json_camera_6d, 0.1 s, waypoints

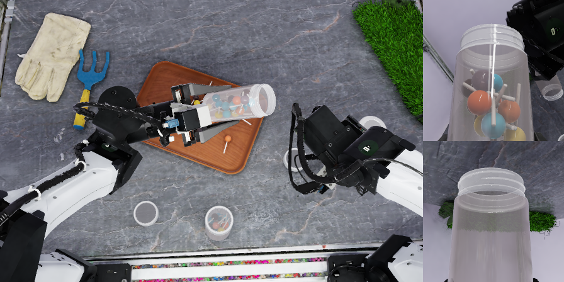R 299 -8 765, 48 -27 83, -72 -66 21, 54. L 29 -62 673, 98 -22 4, 21 96 17, 55. Camera 864, 1 -35 -94
{"right": {"position": [0.299, -0.008, 0.765], "rotation": [-0.490, 0.704, 0.515, -0.725, -0.657, 0.208], "gripper": 0.054}, "left": {"position": [0.029, -0.062, 0.673], "rotation": [0.073, 0.159, -0.985, 0.210, 0.963, 0.171], "gripper": 0.055}}

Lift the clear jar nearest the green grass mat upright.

{"right": {"position": [0.317, 0.006, 0.798], "rotation": [-0.476, 0.695, 0.539, -0.697, -0.672, 0.250], "gripper": 0.013}, "left": {"position": [0.028, -0.061, 0.677], "rotation": [0.080, 0.149, -0.986, 0.206, 0.965, 0.163], "gripper": 0.013}}
